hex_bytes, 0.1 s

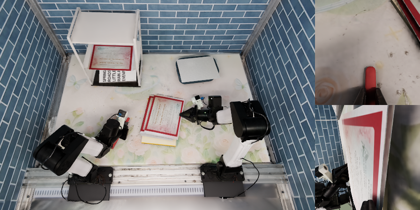R 148 923 424, -90 38 19, 38 92 -8, 0. L -154 950 382, 31 62 72, 92 0 -40, 12. Camera 963, 2 89 46, 100 -2 0

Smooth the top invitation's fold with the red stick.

7FA7F88117FF7F47FEFFF81E8017D47FB7B27FCFFF
